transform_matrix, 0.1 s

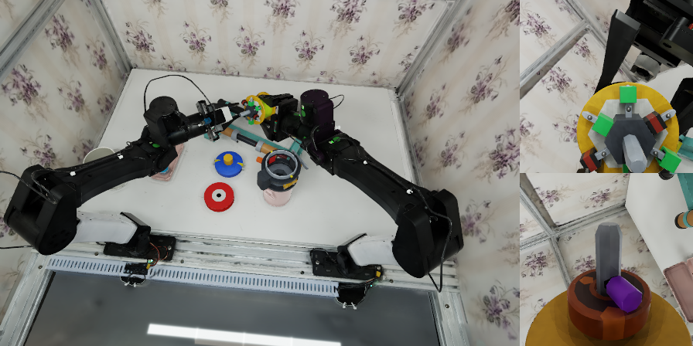R 330 -22 277, 61 75 -27, -40 0 -91, 60. L 307 47 289, 53 -85 0, -65 -40 -64, 21. Camera -188 -47 839, 50 3 -87, 9 -100 2
right matrix: 0.681 -0.404 0.610 0.330 -0.666 0.004 0.746 -0.022 -0.304 -0.915 -0.267 0.277; gripper: 0.060
left matrix: -0.543 -0.653 0.528 0.307 -0.341 -0.403 -0.849 0.047 0.767 -0.641 -0.004 0.289; gripper: 0.021

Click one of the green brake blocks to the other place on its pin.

right matrix: 0.685 -0.391 0.615 0.331 -0.666 0.007 0.746 -0.022 -0.296 -0.921 -0.255 0.280; gripper: 0.052
left matrix: -0.318 -0.761 0.565 0.289 -0.272 -0.498 -0.824 0.071 0.908 -0.415 -0.049 0.279
